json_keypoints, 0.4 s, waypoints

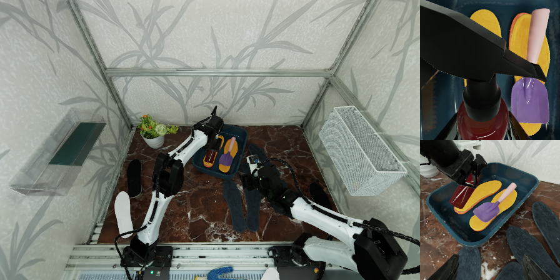R 310 -118 159, 81 33 -48, 38 -93 0, 69. L 494 35 102, 38 -12 -92, -32 -95 -1, 45. Camera -115 52 889, 64 0 -77, 0 -100 0
{"right": {"points": [212.8, -157.3, 217.1, 293.3, -76.4, 159.0, 327.0, -159.1, 159.2]}, "left": {"points": [448.3, 50.2, 211.6, 483.8, 4.5, 101.6, 504.9, 66.2, 102.1]}}

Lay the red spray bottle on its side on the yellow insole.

{"right": {"points": [212.9, -157.3, 217.2, 293.3, -76.1, 159.2, 327.2, -159.3, 159.3]}, "left": {"points": [470.3, 45.1, 179.5, 507.2, -0.4, 70.3, 527.3, 57.9, 70.2]}}
